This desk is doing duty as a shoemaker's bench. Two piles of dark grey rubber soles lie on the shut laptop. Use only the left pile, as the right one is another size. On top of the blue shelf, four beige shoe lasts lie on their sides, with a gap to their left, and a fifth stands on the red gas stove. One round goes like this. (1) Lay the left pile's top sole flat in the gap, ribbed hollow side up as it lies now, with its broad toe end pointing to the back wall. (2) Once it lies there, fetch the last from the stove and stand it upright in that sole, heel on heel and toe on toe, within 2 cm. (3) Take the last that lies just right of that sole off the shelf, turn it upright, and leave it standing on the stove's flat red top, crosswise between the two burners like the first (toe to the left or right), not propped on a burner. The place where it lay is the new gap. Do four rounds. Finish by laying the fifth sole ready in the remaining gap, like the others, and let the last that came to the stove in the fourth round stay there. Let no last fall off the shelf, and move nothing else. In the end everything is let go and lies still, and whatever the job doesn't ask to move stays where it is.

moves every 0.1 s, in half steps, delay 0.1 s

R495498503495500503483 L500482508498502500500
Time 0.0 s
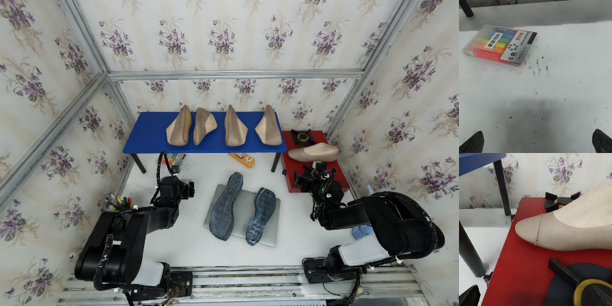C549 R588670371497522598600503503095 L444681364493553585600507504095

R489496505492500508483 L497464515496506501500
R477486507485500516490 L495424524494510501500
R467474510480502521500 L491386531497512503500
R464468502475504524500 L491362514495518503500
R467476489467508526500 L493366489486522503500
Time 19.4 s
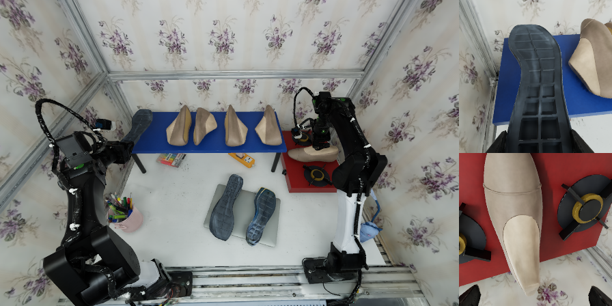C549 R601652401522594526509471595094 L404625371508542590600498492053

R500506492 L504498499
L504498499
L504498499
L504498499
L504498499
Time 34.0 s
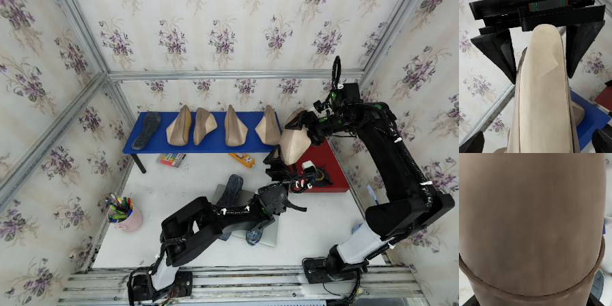C549 R558616375442569544572568489076 L549621358526478594565576500094

L502506516
L498506511
L496506509
L496504509
L496504507
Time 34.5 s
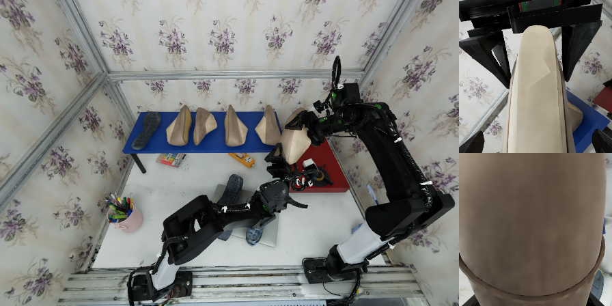C549 R558616375442569543572568489076 L550622360527479594564577499094

L497502505500500500460
L499500502500500500460
L500500500500500500460
L500500500500500500460
L500500500500500500460
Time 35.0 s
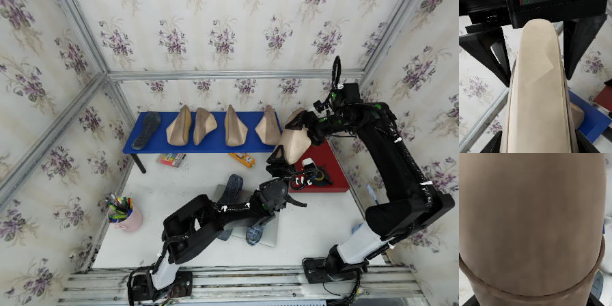C549 R558616375442569544573568489076 L549622361527479594564577499060

L500500500500500500460
hold
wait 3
R498500500500500500520
R498500500500500500520
R500500500500500500518
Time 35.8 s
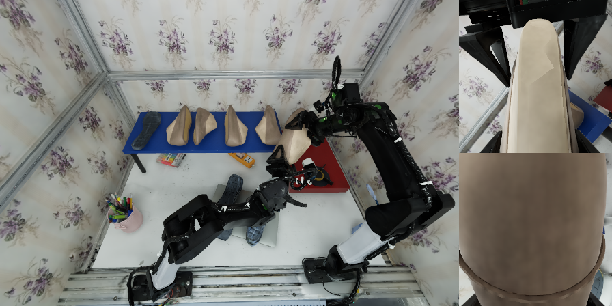C549 R558616375442569544572568489094 L550624361527481594562578498060

L497484497
L500476490504504493490
L502474489504504493490
R512486489 L500474490504504493490
R526472480 L498474492504502493490
R539454466 L498476492504502493490
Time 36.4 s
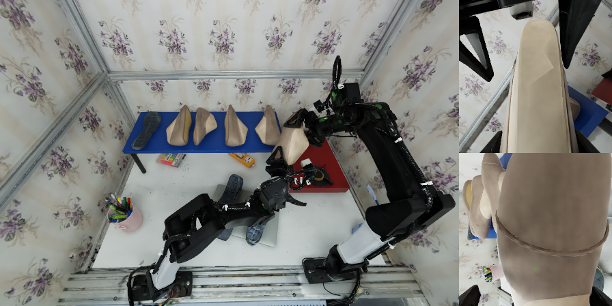C549 R559615375442568544572568489094 L549625362526482595561579498060

R550446458 L498476492504502493490
R547458454495498497500 L496476493504502493490
R543476453489498496500 L495478495504500493490
R532498460485496495500 L469468497500498490490
R526510469483496496500 L444456498496498484490
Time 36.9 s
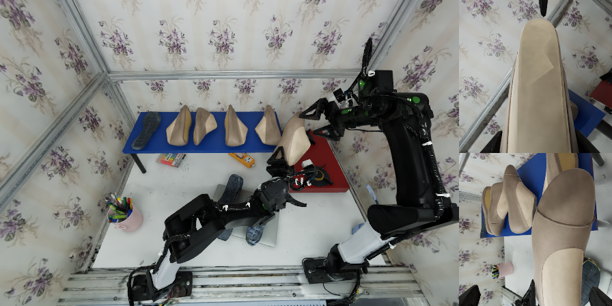C549 R567600369441563550571571494094 L550625361528482594561579497060

R516526482482498494500 L402442504491496479490
R511538493480498494500 L371428511485496473490
R507542503481498496500 L344430536481492470490
R507540504483500496500 L334444557478490468490
R508536508485500495500 L339470568473492471490
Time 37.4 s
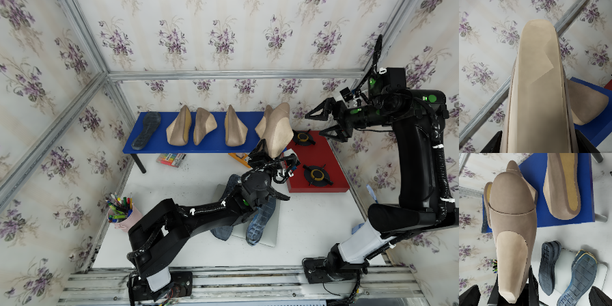C549 R568598366440564548571570494094 L530613363524484596570571494060

R508534508485500495500 L352498569468496477490
R508530508487502497500 L359518565464498478490
R507522503491502496500 L364524560462500476490
R506510499 L361524555460500470490
R503506497 L356518552459498466490
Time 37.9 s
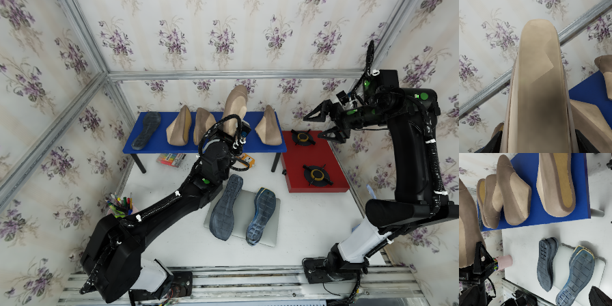C549 R569602367441568544572569490094 L493607378514497599584553489060

R504504499 L353508546462494460490
L354490542465492455490
L354474534472490449490
L354466527475490446490
L364464517480488447490
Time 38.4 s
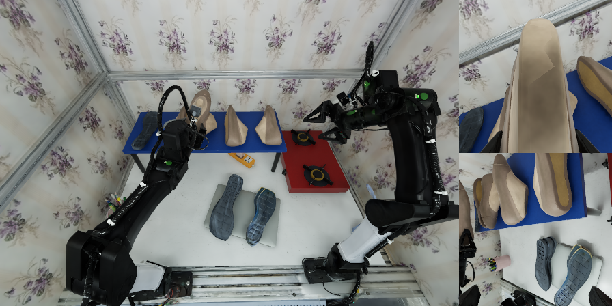C549 R569603366442569544572568489094 L463611386507518598595530488060

L373470511480488449490
L395480506481490455490
L406490503482492459490
L423500503484494465490
L433504503485494469490
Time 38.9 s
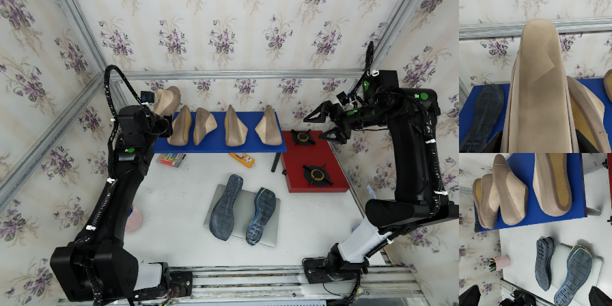C549 R569603367442569544573568489094 L436605386504527596600497497060

L448502504488494474490
L456496504491494479490
L471492507497496488490
L481490508
L488490511
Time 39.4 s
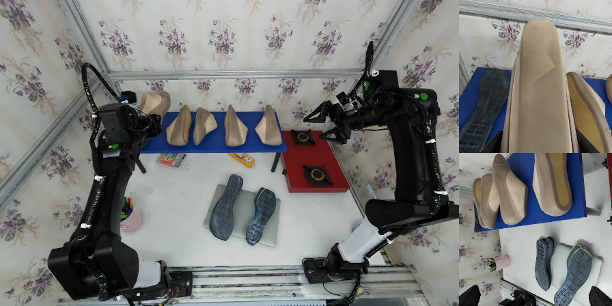C549 R569603367442569543573568489094 L430606385505533594599483501060

L486490511
L484488512
L484488512
L486490511
L487492507
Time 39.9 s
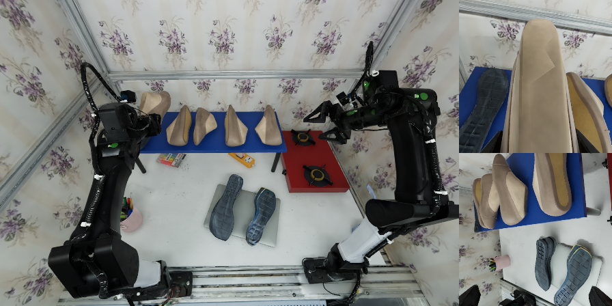C549 R569603367442569543573568489094 L429606386505533594598483500060

L491492504
L495492503
L496492501
L498496500
hold
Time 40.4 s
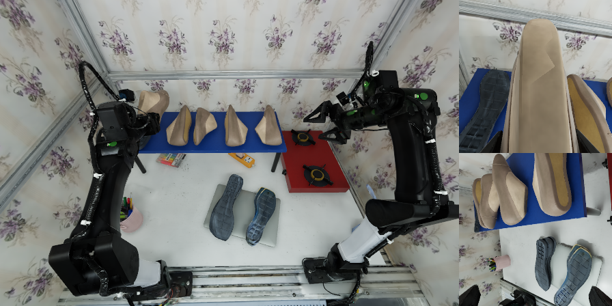C549 R569603367442569543573568489094 L428605386505532594598483501060

hold
hold
hold
hold
hold
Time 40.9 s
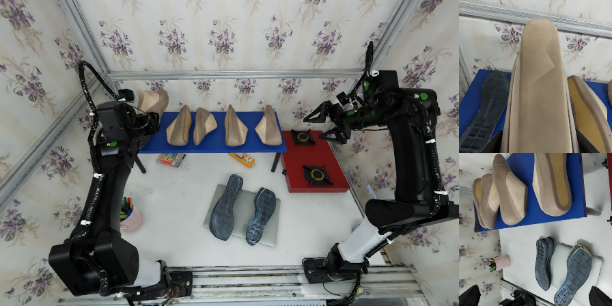C549 R569603367442569543573568489094 L428605386504532595599483502060

hold
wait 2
L481512515497500505490
L462522529494500510490
L429540547491498514490
L409552558488498519490
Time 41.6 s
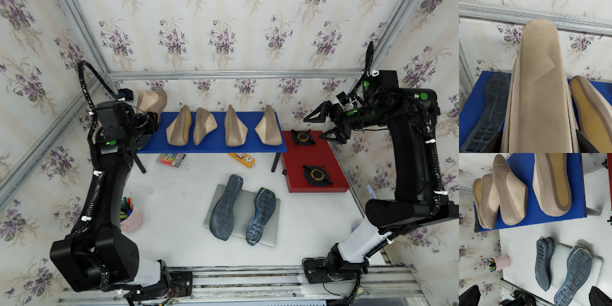C549 R569603367442569544573568489094 L425607389502533594599486502060

L410560554488500519490
L421558547490504519490
L445554535493506514490
L462548529496508511490
L481548523502510508490
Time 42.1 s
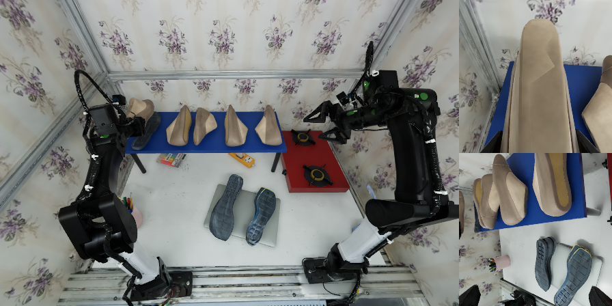C549 R569603367442569544573568489094 L405623398494543590600498508060

L492552520503510505490
L502564516502508501490
L505580513500508498490
L507578511497506497490
L506568509497506497490
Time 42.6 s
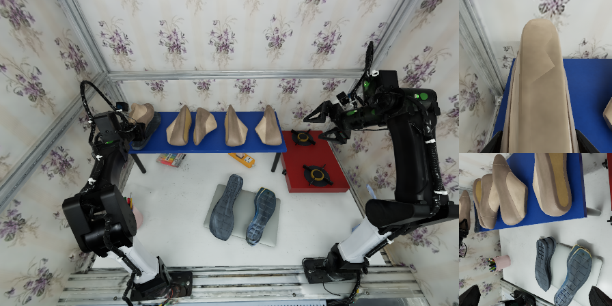C549 R569603367442569544573568489094 L403631401494540591600502506060

L508542506499504496490
L509522502
L508512500
L510514500499504496490
L510520498497504495490
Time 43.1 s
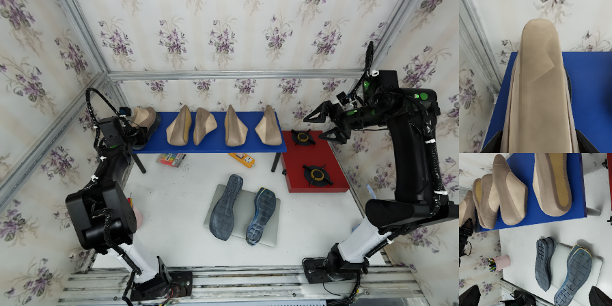C549 R569603367442569544573568489094 L402635402494539592600502506060

L512522497495504495490
L512520497495504495490
L510516498495504495490
L508512498497504497490
L504510499
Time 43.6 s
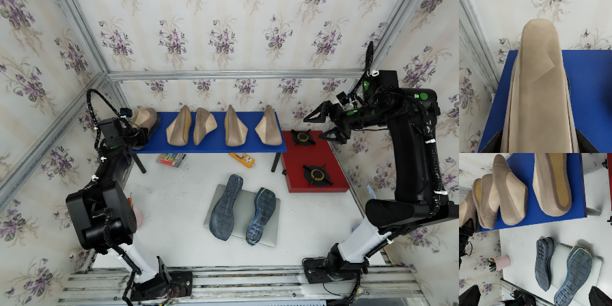C549 R569603367442569544573568489094 L403636402496539592600501504060

L504510499
L500506500
L500506500
L500506498
L500504498
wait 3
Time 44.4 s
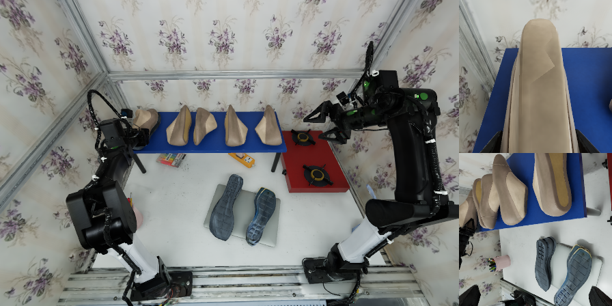C549 R569603367442569544573568489094 L404637402497540591600500503060

hold
hold
hold
L500500500500500500525
L500500500500500500525
L500500500500498500522
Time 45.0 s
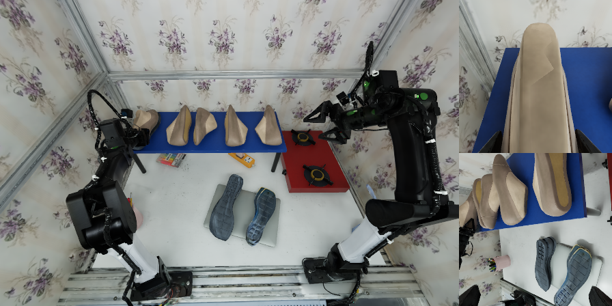C549 R569603367442569544573568489094 L404635403497537593600502503083

L499518494491498498500
L500526492487498497500
L500526490487498495500
L501512469489498496500
L500492447491498498500
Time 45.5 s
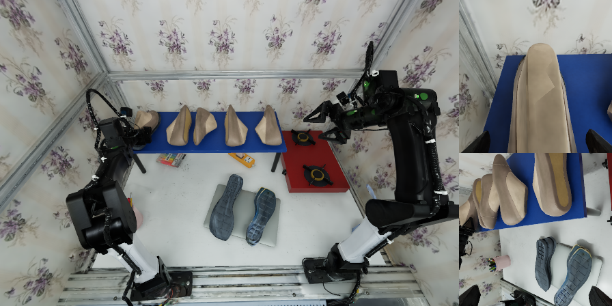C549 R569603367442569544573568489094 L404635403497537593600501502084

L502464409494498499500
L502446383
L549462394493496487511
L598492418488496476511
L630534450482494465506
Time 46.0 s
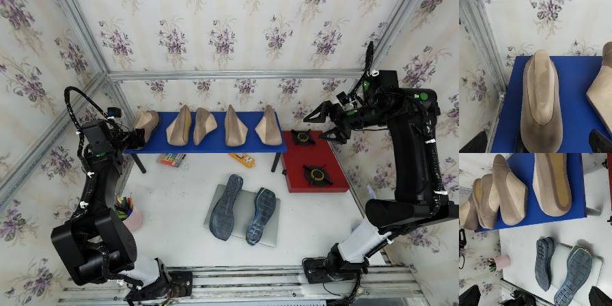C549 R569603367442569544573568489094 L407622386495535593600501505092

L636560469476490460500
L612566480475482461500
L591560485477478464500
L564548502483476471500
L548540512486478476500
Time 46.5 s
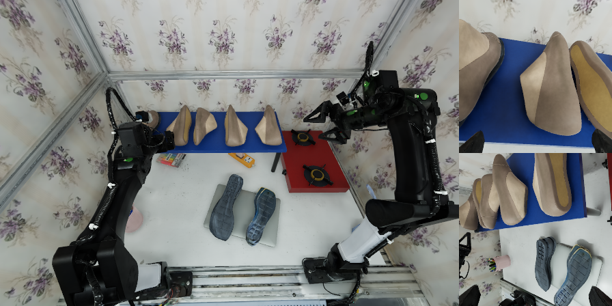C549 R569603367442569544573568489094 L436625381504543590598481505094

L529536518488480482500
L519534522489484486500
L506528519490486492500
L499520513493490496500
L494516508495492497500
